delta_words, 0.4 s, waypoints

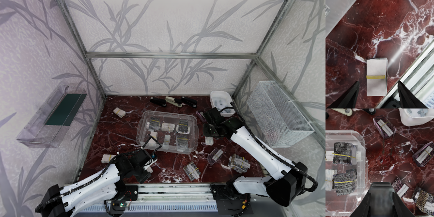R 273 696 400, 6 88 46, 99 0 -13, 31. L -99 831 219, 23 96 18, 60 0 -80, 71. Camera 883, 1 77 63, 100 -1 0

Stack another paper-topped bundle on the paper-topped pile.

R right 0 close 9 L left 1 down 21 away 4 tipaway 0 open 1
